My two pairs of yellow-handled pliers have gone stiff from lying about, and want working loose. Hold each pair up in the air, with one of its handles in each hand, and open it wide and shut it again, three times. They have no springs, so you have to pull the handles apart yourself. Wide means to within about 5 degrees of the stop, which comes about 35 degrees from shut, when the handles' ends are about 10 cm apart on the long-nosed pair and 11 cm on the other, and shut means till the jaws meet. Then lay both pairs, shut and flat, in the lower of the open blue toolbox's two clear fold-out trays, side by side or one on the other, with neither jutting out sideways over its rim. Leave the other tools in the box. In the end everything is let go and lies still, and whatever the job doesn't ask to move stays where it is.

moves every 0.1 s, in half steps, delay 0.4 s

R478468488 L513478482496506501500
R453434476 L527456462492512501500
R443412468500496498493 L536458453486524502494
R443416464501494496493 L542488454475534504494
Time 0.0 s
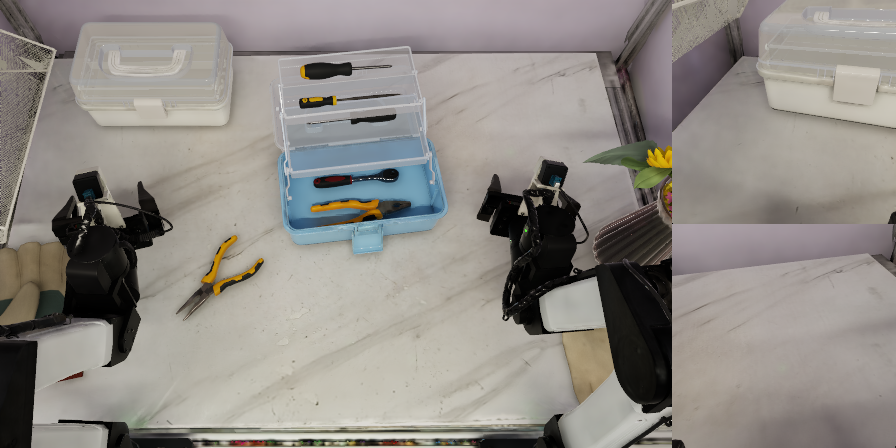C566 R579695358516532593598502482094 L414684346467526591595510531092

R470462473493498495494 L534538467464530506500
R475484478490490486485 L540556466456536507488
R475480481491480480486 L545548461458540507488
R465462480496468475480 L552532456462546506481
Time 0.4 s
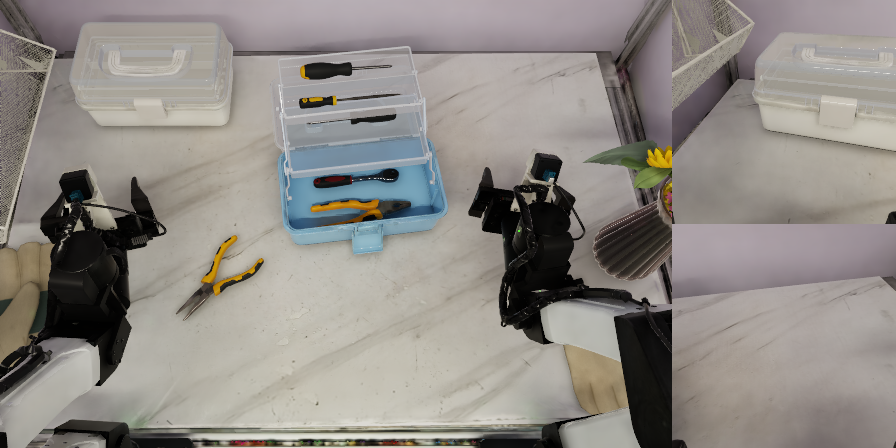C566 R571681355512527596599503487089 L418671341475522594597509524087

R455450478500460474486 L560524456464550506487
R449452479501456472480 L565532452464550506481
R447458479499454471486 L568540449462552506488
R447458479499452469479 L568544447462552506482
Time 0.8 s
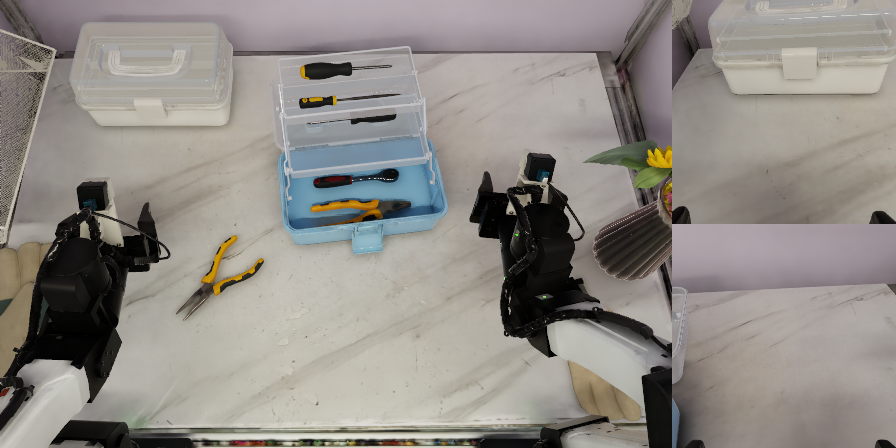C566 R567677351506529595600494495067 L425678335493540591599515501066

R445454476501452472486 L570540447465552504487
R446452474501452472486 L570536449467552504487
R446454474501452472492 L570534449469554505493
R446456472499454469495 L567532453469554503500
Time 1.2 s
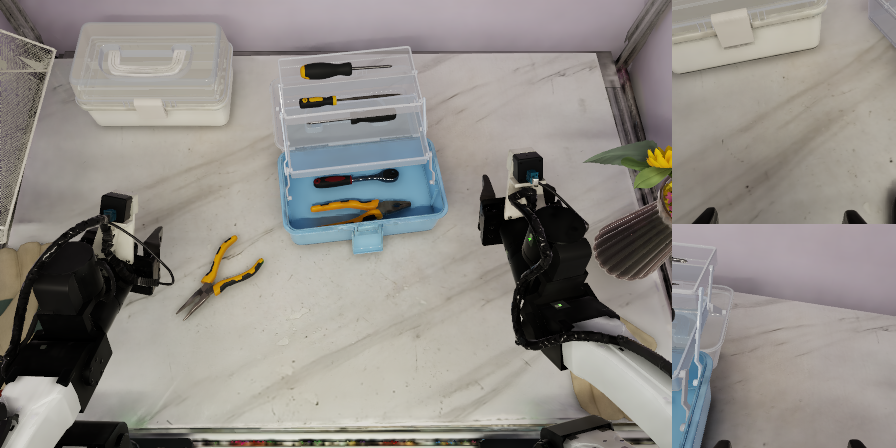C566 R560670348490530595597481517043 L433684328512555583596515476043

R448458471499454471500 L563534454469554503500
R461472477500466478500 L546520465477540502500
R464476476499468480500 L542516471482538501500
R466478476499470482500 L539510476482536501500
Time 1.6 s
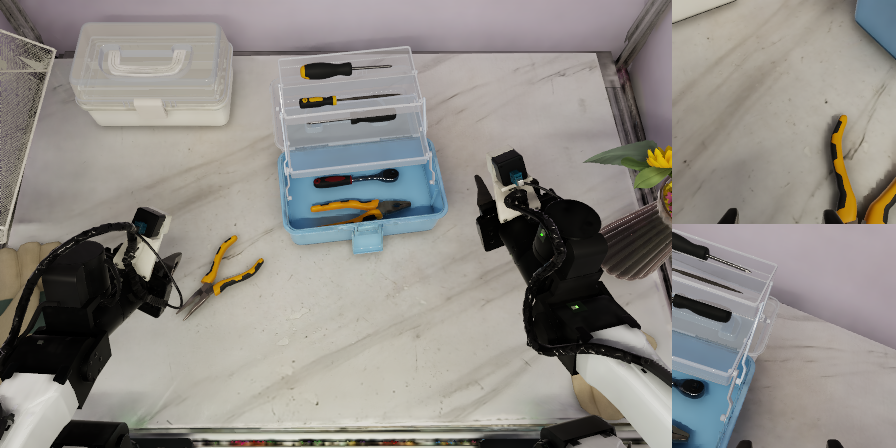C566 R553663345473531591588469537034 L442690321529568568587511452033

R466470476501470484500 L536510478482534501500
R471468481502476488500 L529504483488526500500
R473472481502478490500 L525504484490522498500
R474476483501480492500 L523504486492520499500
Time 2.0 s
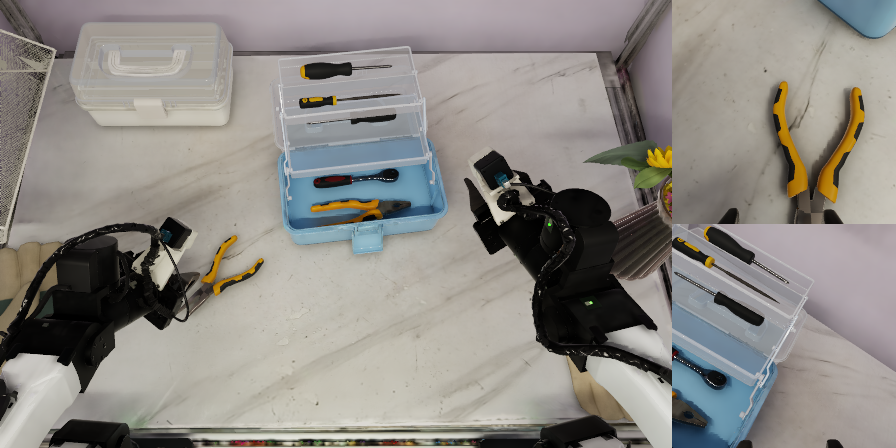C566 R549660342464536586578461549034 L447694317538575554577506437033

R472474483503480492500 L524504490490520498500
R472472483503480492500 L524502490492518499500
R472470483503480492500 L524500492492518497500
R474470483505482493500 L522502492492518497500
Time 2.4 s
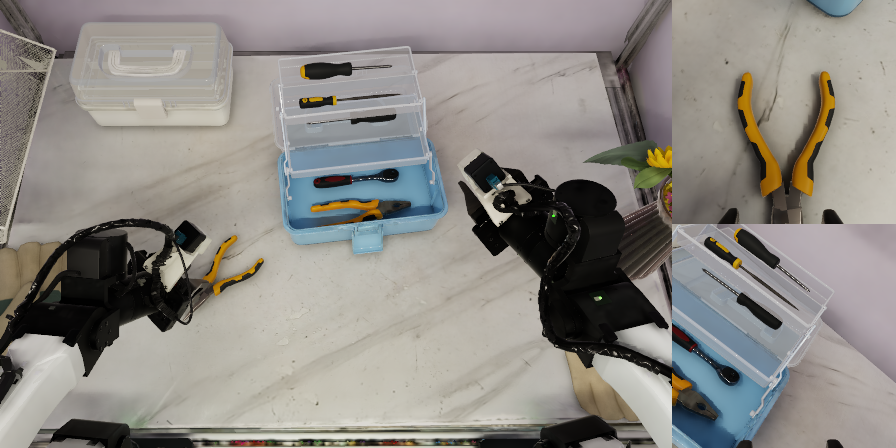C566 R547658341459539583571457556034 L450696316542578546571503430033

R478474486505484495500 L519500493492516497500
R482480487503488496500 L515494492494512497500
R486480489502490498500 L514490492496508497500
R487478492504492501500 L511490494498506498500
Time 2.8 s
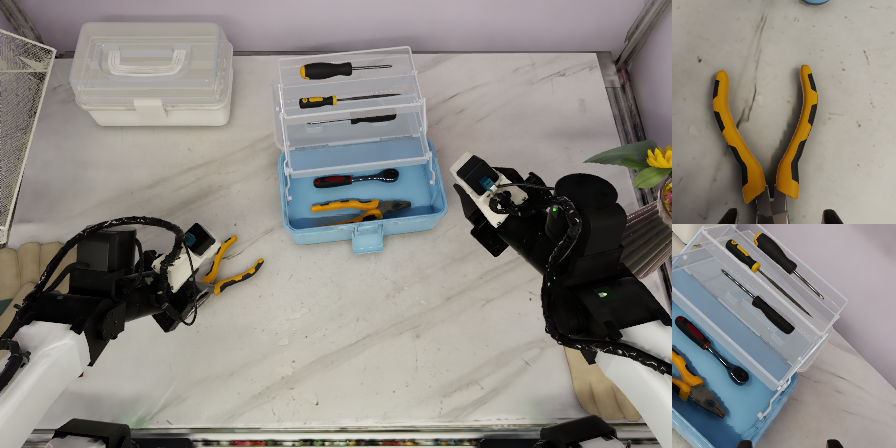C566 R545656340455540580566455560034 L452698315545580541567501426033

R489478494504494503500 L511490494499506496500
R489478494504494503500 L509490495499506496500
R491480494504496503500 L507490495
R492484497 L505492497
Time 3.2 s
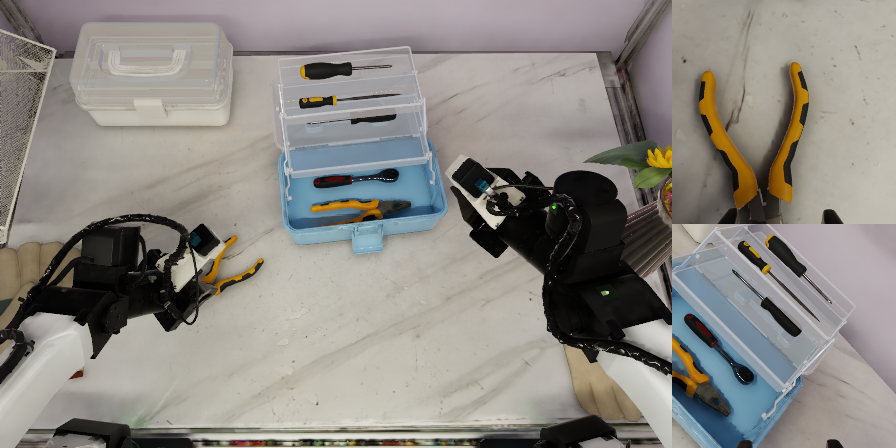C566 R544656339453541578563454562034 L453699315546580538565500424033

R496494497 L502496498
hold
hold
hold
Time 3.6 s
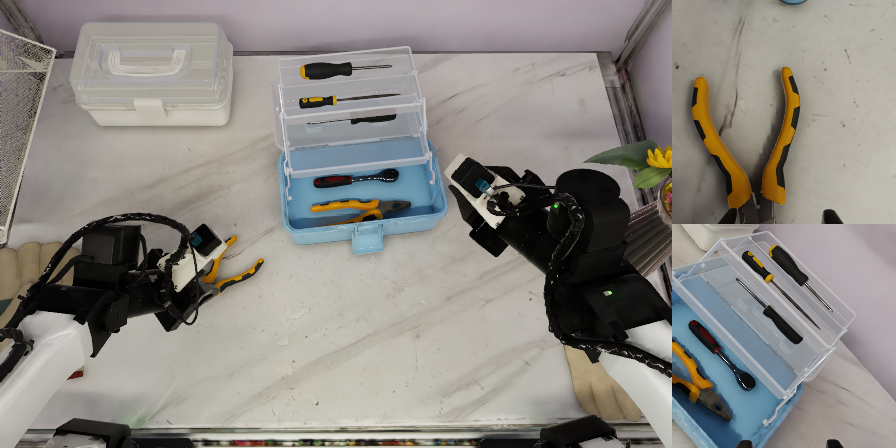C566 R542654338451540578562453563034 L454698315548580537563498422033

hold
L517512521504498501500
L536526541506498501500
L544536554508498503500
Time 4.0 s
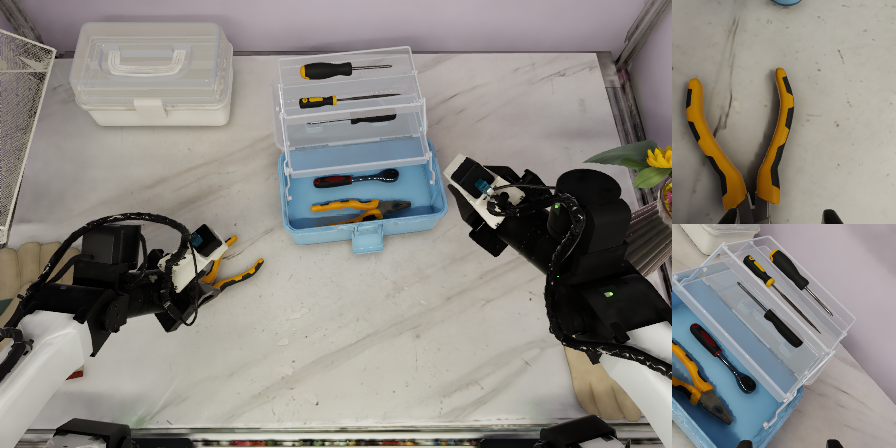C566 R542654338451540578562453563033 L454698314548580536563498422033

L534544550506494503500
L523536546508490503500
L517530541508490501500
L509524530506490501500
L506524525504490501500
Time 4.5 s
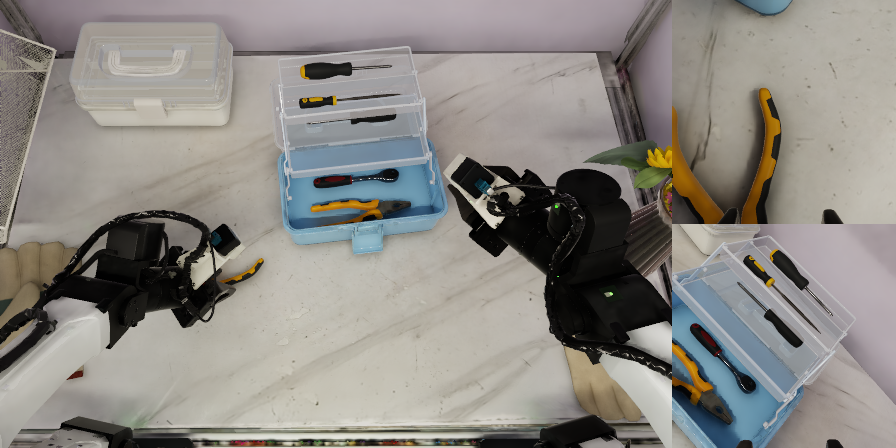C566 R542654338451540578562453563033 L461704318549580534559497419033

L505524519504490503500
L506528515502492502500
L504528513502492502500
L503526509500494502500
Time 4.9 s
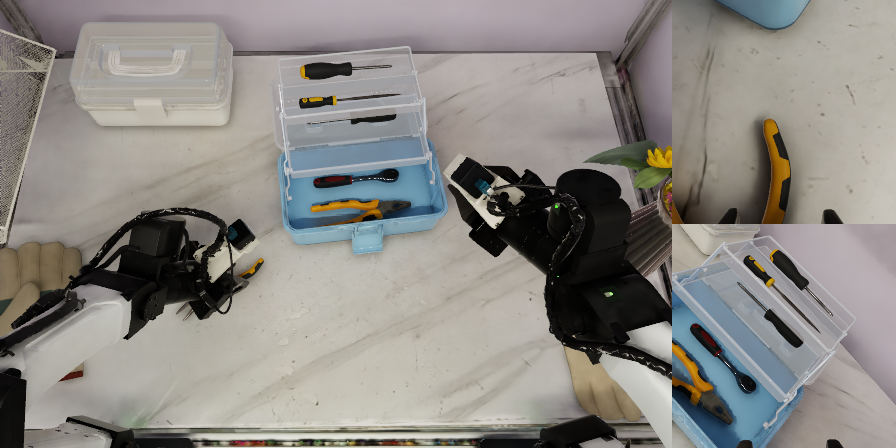C566 R542654338451540578562453563033 L463706321549579536560499420033

L505526505497496504500
L506528501495498503500
L502522502495496503500
L499514506
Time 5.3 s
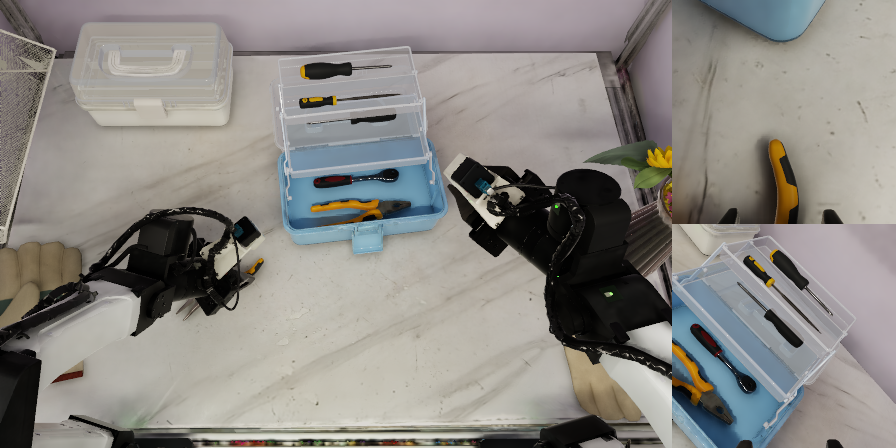C566 R542654338451540578562453563033 L465709323550579537560499420033

L499508508
L499508508
L497510506
L497510506
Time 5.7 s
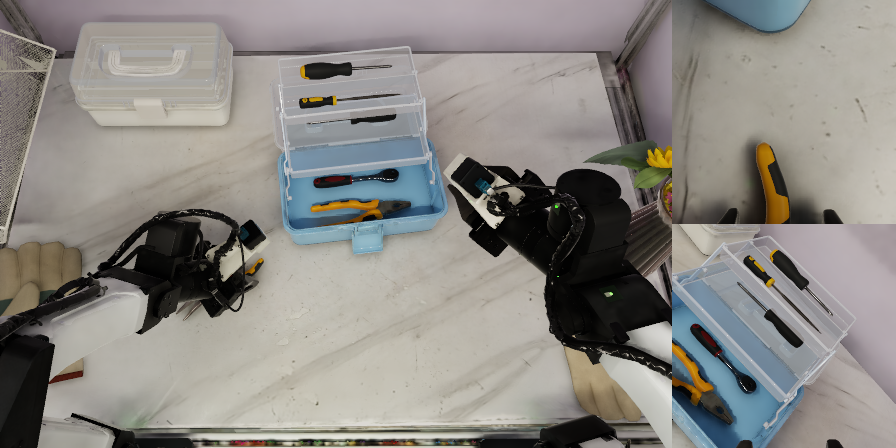C566 R542654338451540578562453563033 L466711323550580534559498419033

L497508504
L497506504
L498504502
L496504499
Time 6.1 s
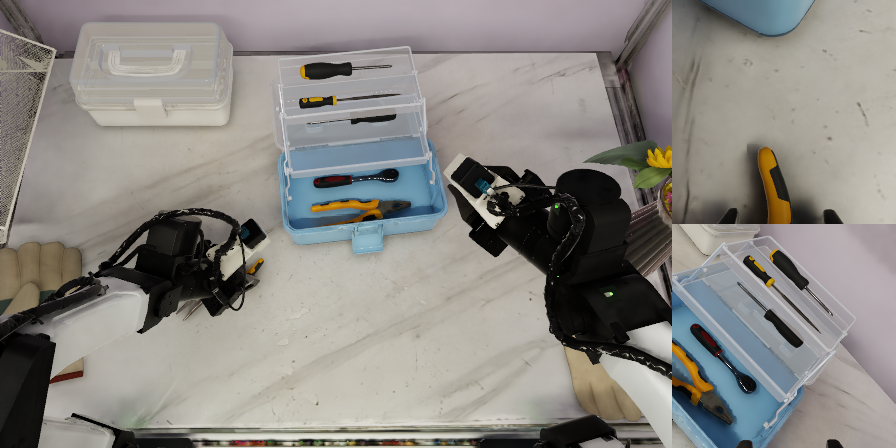C566 R542654338451540578562453563033 L466711323549580535560498420033

L498502498
hold
L499502496
L499502496
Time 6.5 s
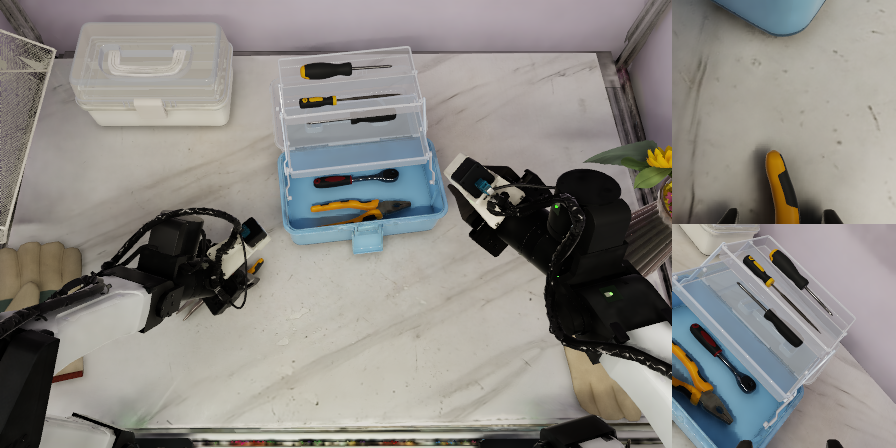C566 R542654338451540578562453563033 L466712324548580536561499421033

L499502496
L499502496
L499502496
hold
L499502496
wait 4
L500500498500500500468
L500500498500502500468
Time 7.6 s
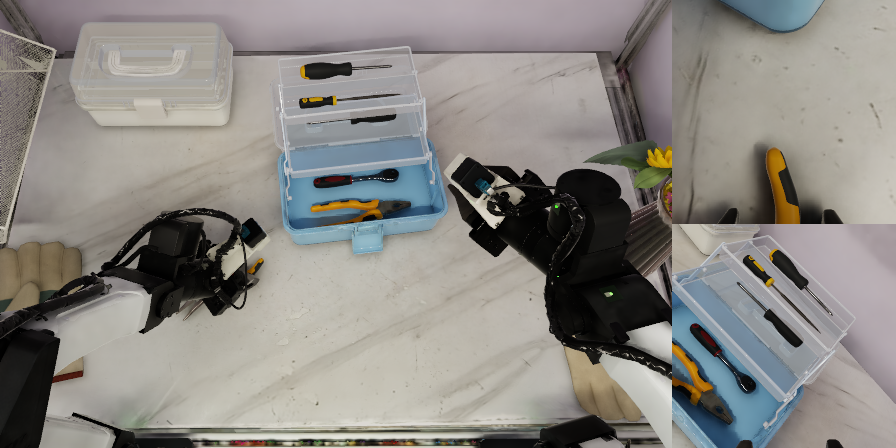C566 R542654338451540578562453563033 L466712324548580536561499421033

L498500498500500500488
L500500498498500500489
L501500496498500500489
R492500486509492497500 L500478498
R482500473517482497500 L500454498500500498490
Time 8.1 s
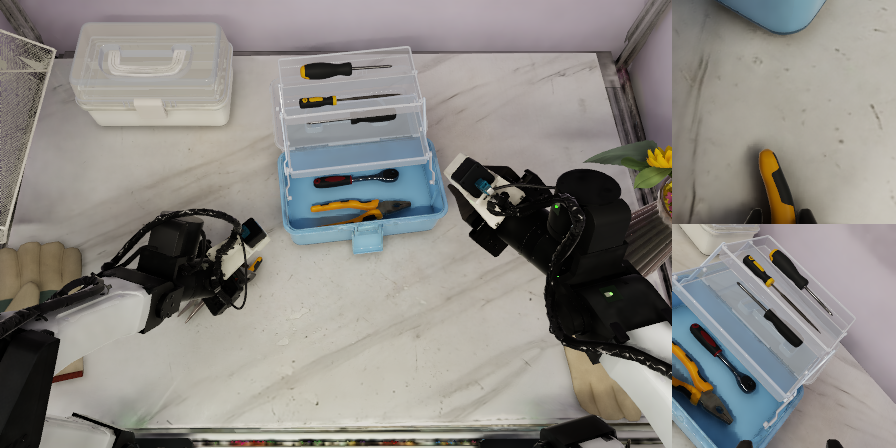C566 R542654338451540578562453563033 L466712324548580536561499421013

R474498461523476494500 L502426500
R469490458527470495500 L506398511507500497490
R466484462532468493500 L507414519502498490490
R468486462532468493500 L503444517492496485490
R466488464532466493500 L501478506483494479490
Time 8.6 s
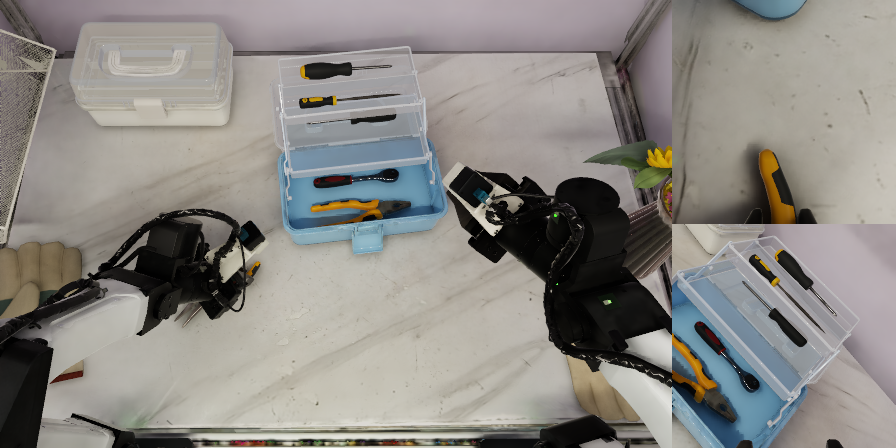C566 R541655334447537577558449564033 L465708321547581534561498421013

R466488462532466493500 L499488506480492476490
R468486464534466494500 L510474510477492466490
R468486462534466494500 L520460514477492457490
R468486464534466494500 L526446515476492451490
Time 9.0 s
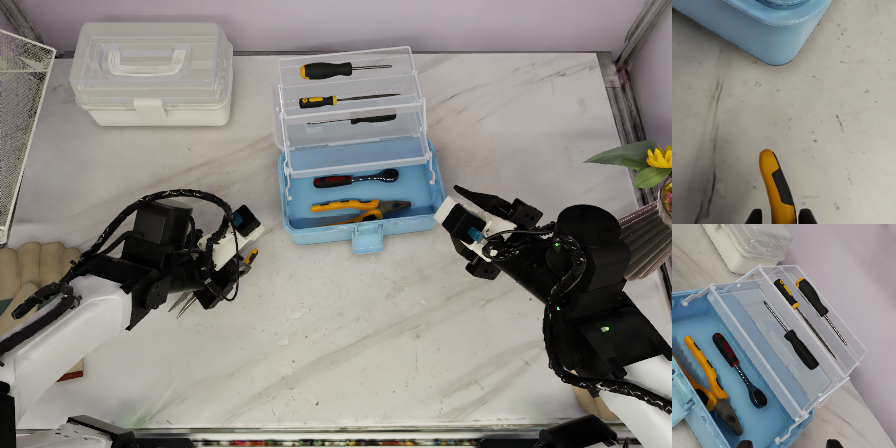C566 R537655328438529573547440564033 L465701322551580532563491423013

R468486464534466494500 L531442511474492449490
R467488466534466494500 L534438506470492448490
R469488466533466496500 L536434504471492446490
R471490467533466496500 L538426502471492446490
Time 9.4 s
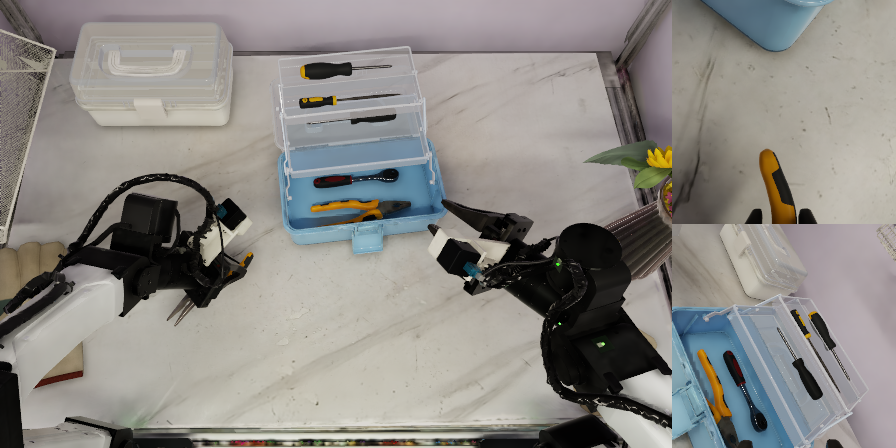C566 R533655324430522567537431562033 L465699321560576525564474428013

R471490469532466493500 L540420503471492446490
R472492471532466493500 L545414500473494445490
R474494471532466493500 L547408498475494445490
R476500474530466493500 L550406492473496445490
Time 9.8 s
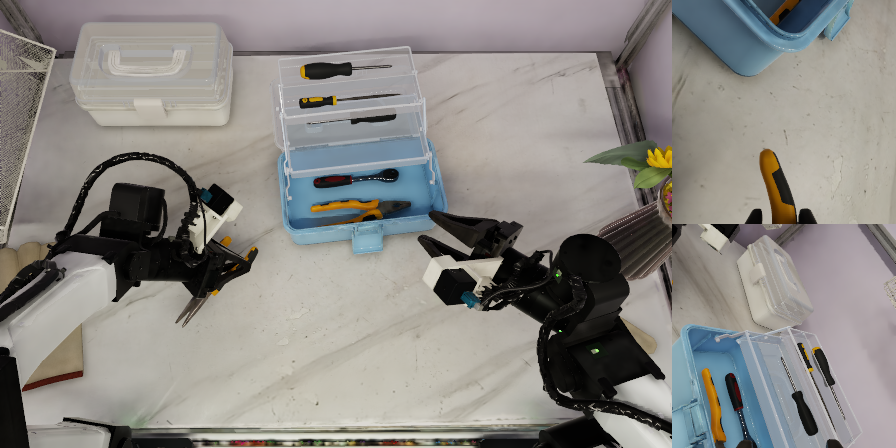C566 R529654319420514558526421556033 L469692320575563518559447439013

R478502474530468493500 L553402487473496445490
R480500476532468493500 L556400481471496444490
R481500479532468493500 L556396479471498444490
R483500481532468493500 L556386483471496444490
